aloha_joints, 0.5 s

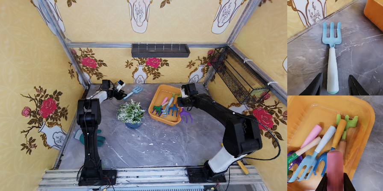R joints 11 100 72 -31 3 9, 430 -229 123, 53 5 -85, 2 -100 -4, 23. L joints 2 137 103 -17 42 32, 575 204 63, 48 -66 -58, -75 -65 12, 40. Camera -60 56 796, 64 -2 -77, -2 -100 0
[0.028, 2.386, 1.795, -0.289, 0.729, 0.554, 0.46, 0.199, 1.742, 1.264, -0.534, 0.048, 0.157, 0.26]

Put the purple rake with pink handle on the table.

[0.028, 2.386, 1.795, -0.289, 0.729, 0.554, 0.47, 0.104, 1.474, 0.930, -0.406, -0.014, 0.017, 0.12]
